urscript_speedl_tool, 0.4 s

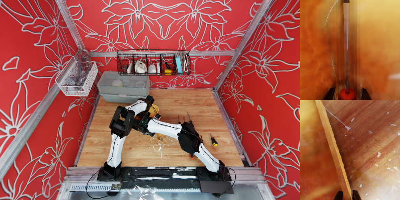R 9 830 421, 23 83 51, 77 16 -62, 10. L -80 869 536, -23 95 20, 87 29 -39, 30. Camera 890, -1 77 64, 100 1 0

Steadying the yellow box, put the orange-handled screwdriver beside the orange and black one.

speedl(in_tool([0.003, 0.000, -0.001, 0.00, 0.00, 0.00]), a=5) # right
rq_move(255) # right
speedl(in_tool([0.004, -0.006, -0.023, 0.01, 0.00, 0.01]), a=5) # left
rq_move(255) # left
